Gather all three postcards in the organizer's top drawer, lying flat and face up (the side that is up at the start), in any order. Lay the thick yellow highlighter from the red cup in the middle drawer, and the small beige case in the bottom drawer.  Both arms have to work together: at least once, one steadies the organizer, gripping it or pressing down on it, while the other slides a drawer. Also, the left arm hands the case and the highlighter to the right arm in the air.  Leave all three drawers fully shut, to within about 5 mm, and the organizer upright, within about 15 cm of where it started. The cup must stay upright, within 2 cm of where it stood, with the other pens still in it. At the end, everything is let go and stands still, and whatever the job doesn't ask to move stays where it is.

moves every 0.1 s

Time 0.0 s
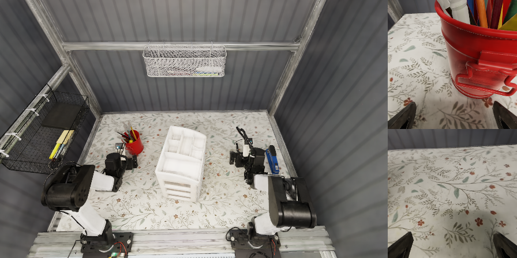C551 R560709379488550586599509509097 L406718381488549586599509509097

R494499498501493499500 L500497485498499500500
R489498495501486499500 L500495470496499500500
R487498494501484499500 L500493466496498500500
R485498492501481498500 L500483468498498499500
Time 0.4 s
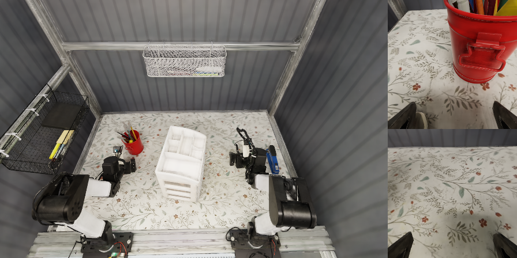C551 R558709379482550585598509516097 L406716374487551585599509509097

R482497491502478498500 L502479469497498499500
R484497491502479498500 L504483471496498499500
R485495492503479498500 L505479476496498499500
R485494492503479498500 L506480479495498499500
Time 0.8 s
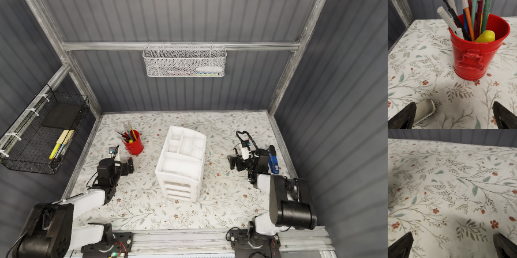C551 R555710375466550579593508535097 L407705367487548587599508510097

R485493493503479498500 L506474480495498498500
R487492496503483498500 L504476488497498499500
R487491496503483499500 L504472491498498499500
R488493495503483499500 L504472490498498499500
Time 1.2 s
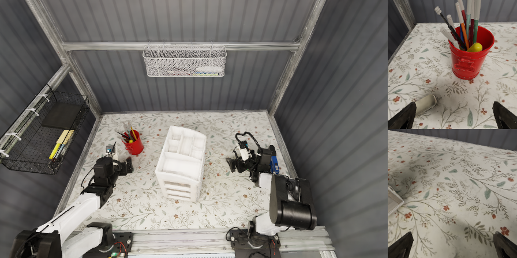C551 R552709374456550575588506548097 L409697364487549586599507511097

R488493494503481499500 L506463489500499498500
R489494495502484499500 L504464491
R488497493502484499500 L504464491501498498500
R488498491501484500500 L505466489
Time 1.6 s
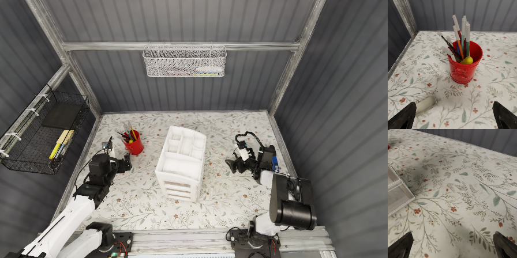C551 R549708372445549568579503561097 L411685361488547587599504511097

R488499491501483500500 L506459488500498499500
R490498493501485500500 L504464490501497499500
R487498491501484500500 L503466488500497499500
R485499488501483501500 L505467486499497499500
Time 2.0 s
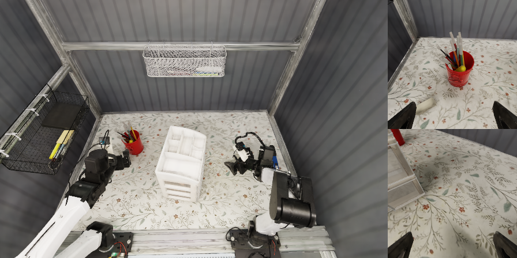C551 R547708370437548561570502571097 L414674359489546588599503511097

R483499487501482501500 L507460484499497498500
R481500485501481501500 L511457481498497498460
R480499483501481501500 L514461478496497499460
R480500482501481502500 L516467476493497499472
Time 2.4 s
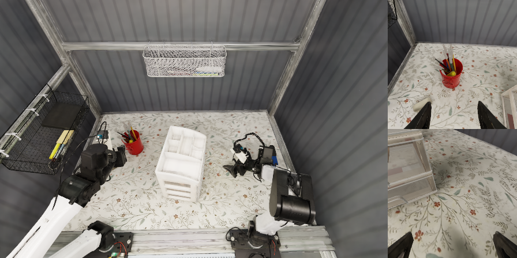C551 R543708367430548552559500581097 L421659355492546589600500509056

R483499485501485502500 L507483481493496500491
R481501483500485503500 L509489480491496501495
R478501480500485503500 L516493478489498501500
R475502477500483503500 L527486476488501501500
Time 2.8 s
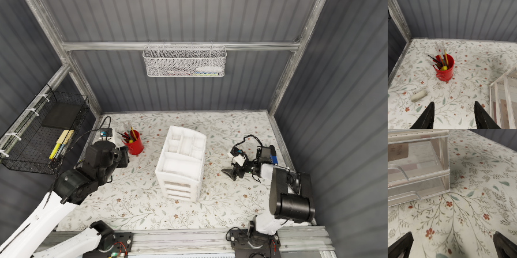C551 R539709362424548543549499587097 L429653350495553585600500505050

R478501481500486503500 L516488481491499500500
R477503478499486504500 L515495480490499501500
R474505475499485504500 L518500477488500501500
R470507469499483505500 L528497475486503501500
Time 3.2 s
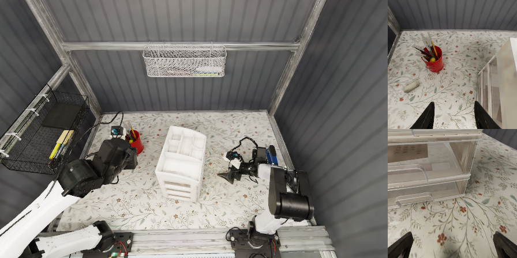C551 R533710358419547534537496593097 L440651345500562578600500500050

R475507472498486505500 L519498480489501501500
R475508470497487505500 L516500479488501502500
R473508469497486505500 L519500477487502502500
R469510464496484505500 L528498475486504502500
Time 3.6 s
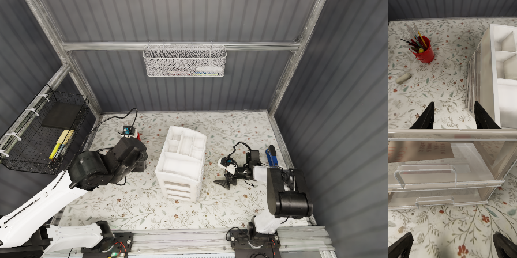C551 R527712352415546525527497596097 L448650341503570572600501495050

R476507472497487504500 L521500479488503502500
R487503482497492503500 L516501481489503502500
R494500490498497503500 L513499484491503502500
R496499492497498503500 L516496486492504502500
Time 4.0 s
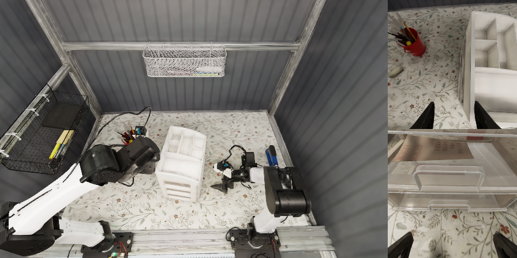C551 R522715347413545517519498598097 L458649336506577564599500490050

R496499492496498503500 L515498487493503502500
R497499493496498503500 L511499488494503503500
R497499493496498503500 L507499489495502502500
R497499494496499502500 L505498491496502502500
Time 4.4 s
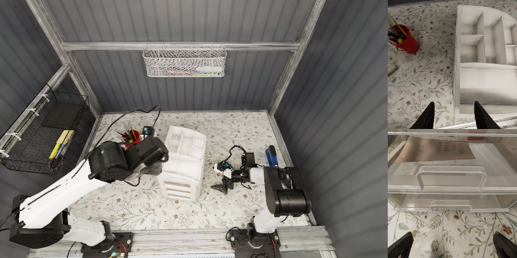C551 R522714346412545517518499598097 L463648334508580560599501486050

R498499496497499501500 L504498492496501502500
R498500498 L504498492496502502500
R499500499 L502499493497501502500
L501500493497501502500
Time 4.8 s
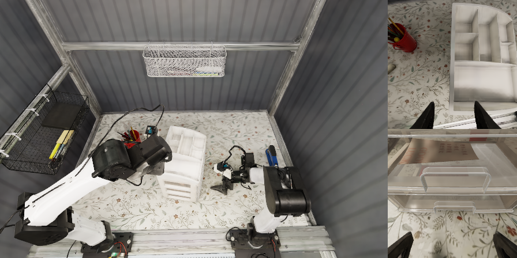C551 R521714345412544515517501598097 L466648333508581558599501485050

L502499493497501502500
R500499502 L501499494497501502500
R500499502 L499499494
R500499502 L497500495
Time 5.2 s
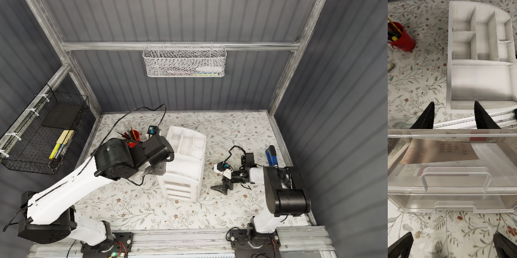C551 R521714345412544515517502598097 L467648333508582557599501484050

L497499495
L497499495
L497499496
L498500496
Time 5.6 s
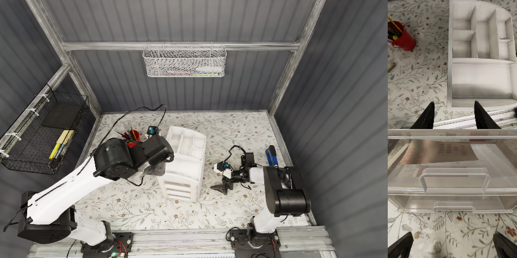C551 R521714345412544515517501598097 L466648332508582556599501484050

L498500498
hold
hold
hold
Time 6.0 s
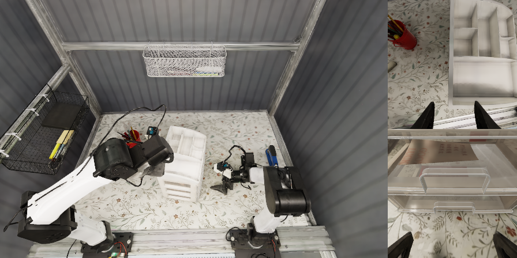C551 R521714345412544515517501598097 L466648331507583555599502484050

hold
hold
R492504505500502501500 L504511510501503498486
R483509511500504502500 L507522519502505497486
R483510511500504502500 L507523520502506497492
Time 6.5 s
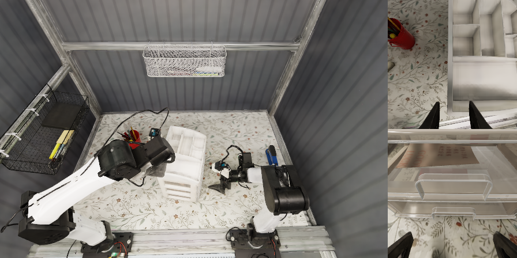C551 R519714346411543514517501599097 L466652333507584554598503483037

R482513509500505502500 L506520521503504496500
R481512510501505502500 L505517520503503495500
R477511508501504501500 L501519517503502496500
R476509507502503500500 L500518514503501497500
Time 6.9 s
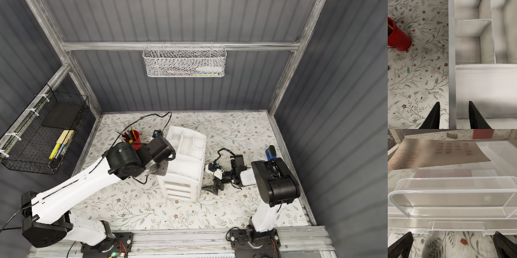C551 R510720346410542513516505599097 L466662338507584553598504481036

R485503507503503500460 L501508509503501497470
R494501505503502500460 L501500506503500497470
R499501501502501500478 L500496505503500497486
R499500500501500500481 L502496504503501497500
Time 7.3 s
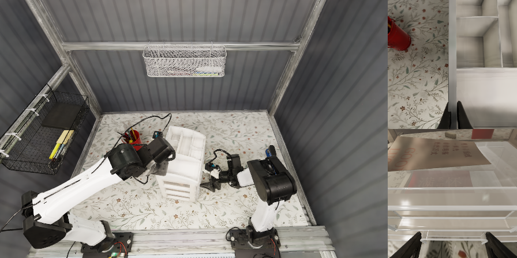C551 R508720348410542515517503598075 L466664339507584553598503482009

R499500500501500500481 L502496504503501497500
R499500500501500500481 L502496504503501497500
R513500493503498501490 L502496503503501498500
R526500486504495501490 L502496503503501498500
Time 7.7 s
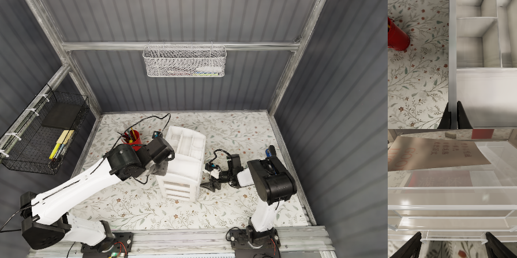C551 R509720348410542515517503598075 L466664339508584554598502482008

R527500484504495501490 L502497503
R532500481503494500490 L501497503
R536500481503495498490 L501497503
R527500483503495498490 L500497502
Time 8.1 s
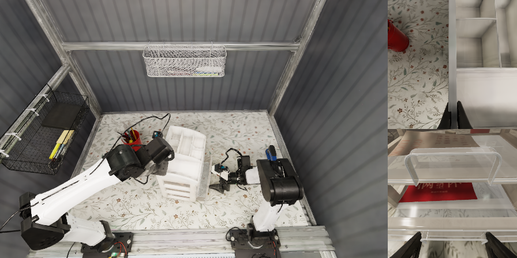C551 R520720346410541515518503598075 L466664340509583554598501482008

R529501482503494497490 L500497502
R533501483504495496490 L500498502
R527501484504494496490 L500498502
R529500484504494497490 L499497501
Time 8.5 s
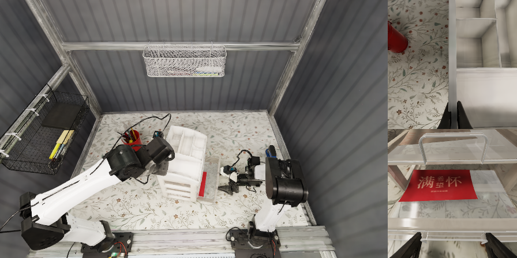C551 R529720344411543515518503598075 L467664340510583554598501481008

R534500486503495496490 L498497501
R534500490503496496490 L498497501
R529500492502497496490 L498497501
R518500495502498497523 L498498500
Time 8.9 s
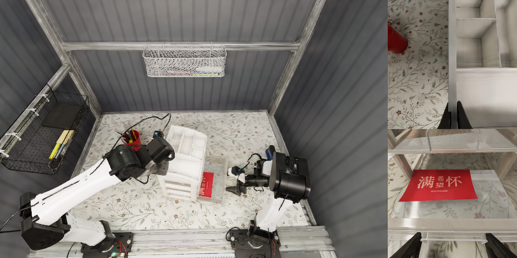C551 R538720343411544515518502598077 L467664340510583555598501481008

R510500496501499498523 L498498500
R505500497500499499518 L498498500
R503500494 L498498500
R510492489492501493500 L498498500
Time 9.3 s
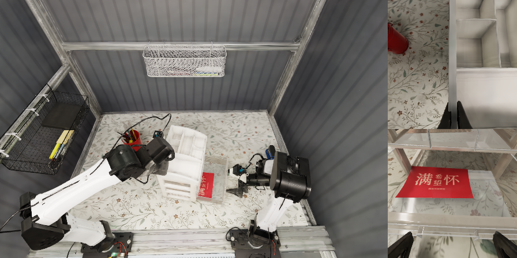C551 R540720343412545516516498599096 L467664340510583555598501481008

R517484484487501485500 L498498499
R515469486488502487500 L498498500
R509458490490502492500 L499498499
R502456489490503499500 L499498499
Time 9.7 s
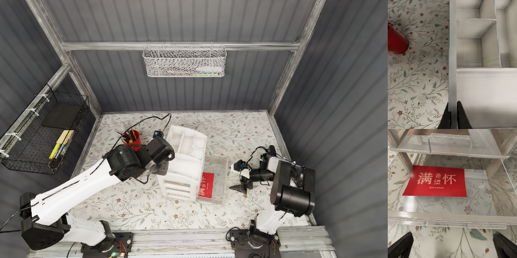C551 R543710344418556516517496599096 L467664340510583555598502481008

R499467486489503501500
R490468489490503503500
R482467494492504505500
R481468498495503505500
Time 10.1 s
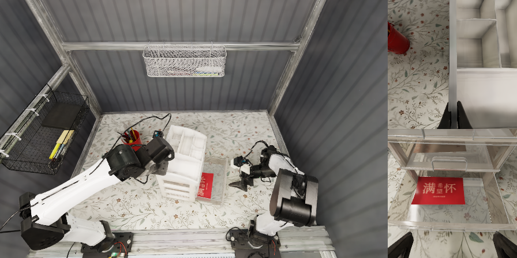C551 R540701344418556515518499598096 L466663340509583555598502480008

R477477502497503506500
R474488505498503507500
R470496506498503508500
R469499505498504509500
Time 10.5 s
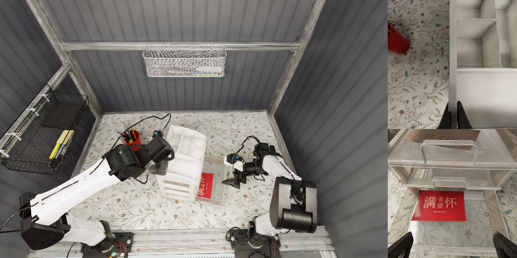C551 R531698345416552514517501599096 L466663340509583555598502481008

R480498505498504507500
R482496506500504507500
R484496507500504506500
R482498503500502506500
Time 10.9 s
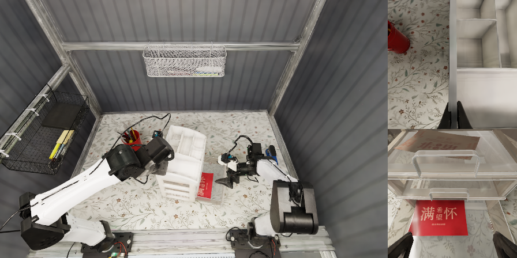C551 R525699346414549515518502598096 L466663340509583555598502481008

R487496503500502505500
R490497502501502504500
R492498500501501503500
R491499498501500503500
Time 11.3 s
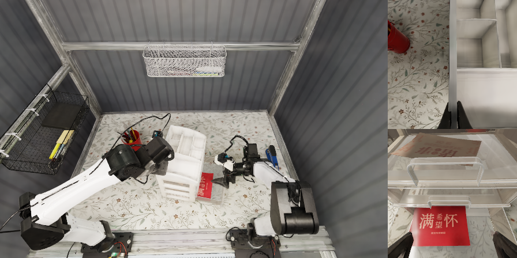C551 R522700347413547515519503598096 L466663340509583555598502481008

R492499498
R492500497
R492500497501500502500
R494500498
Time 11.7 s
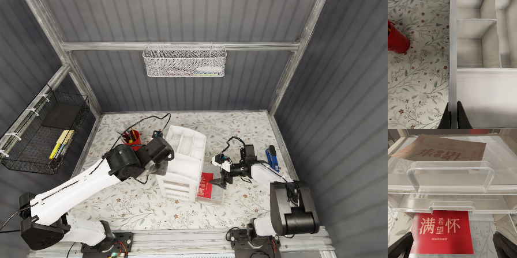C551 R518700346412545514517502598096 L466663340509583555598502481008

R497499499
hold
R501499498
R501499497
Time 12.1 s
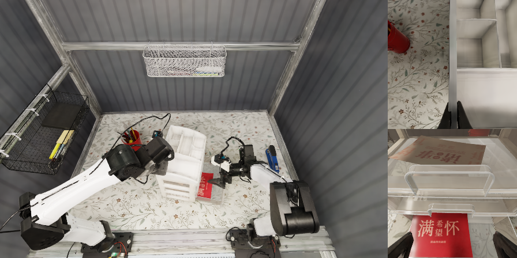C551 R517700347412545515518502598096 L466663340509583555598502481008

R501499497
R501499498
hold
hold
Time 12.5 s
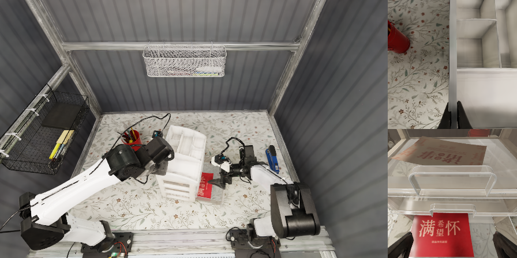C551 R518700346412544515518502598096 L466663340509583555598502481008

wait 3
R489504507499503500500
R476508513498505500500
R468509512499504500500
R467509513500503499500
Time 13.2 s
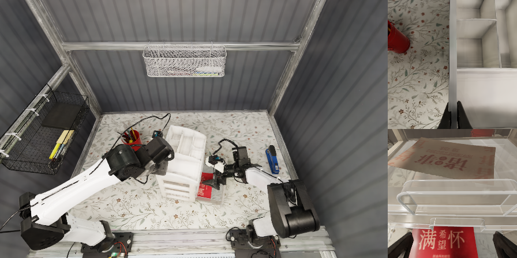C551 R510702346411544514517504598096 L466663340509583555598502481008

R480506512501502499460
R490502509502501500460
R495502504501500500478 L503501501
R495501501500500500482 L504501501
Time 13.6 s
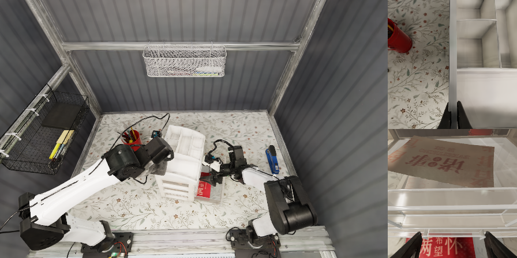C551 R508702348412544516519502598074 L465663340507583556598503482008

R495501501500500500482 L504501501
R495501502500500500482 L505501500
R509501495501497500490 L504501500
R522500488503494501490 L504501500
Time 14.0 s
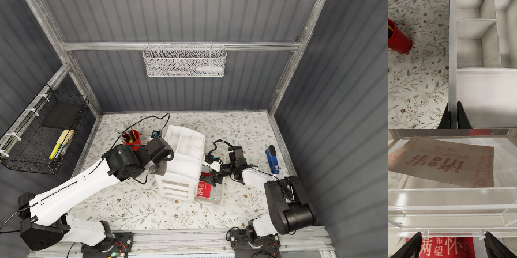C551 R508703348412544516519502598074 L465663340508583556598503482008

R523500487502494501490 L504501501
R529500484503493501490 L504501500
R534500484503494500490 L503501500
R525500485503493500490 L503501500
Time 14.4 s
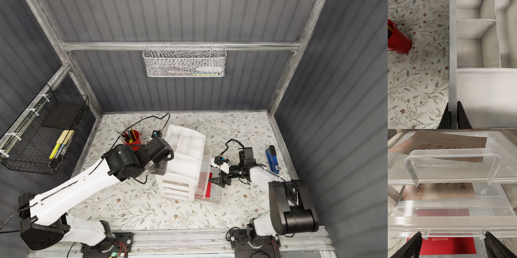C551 R519703346412544516519502598074 L465663340508583556598503482008

R527499484504493500490 L503501500
R531498485504494500490 L503501500
R539498486504494500490 L502501500
R541499486504494499490
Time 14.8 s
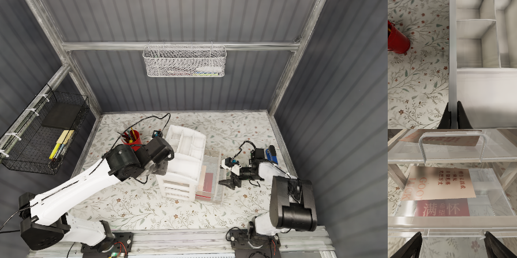C551 R530703344412544517520502598074 L466663340509583556598502481008

R528498488504494500490
R521498490503495499490
R518498494502497499490 L498501499
R513497497502498500524 L498500499499500501528
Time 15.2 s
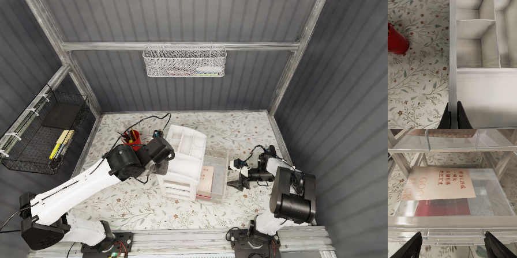C551 R538703342412544517520502598076 L467663341511582556598500481013

R507497499501498501524 L498500499499500501528
R503497499500498501518 L494503496498500504516
R502498498 L489508493496501507500
R506494495494501497500 L486495487496500509500
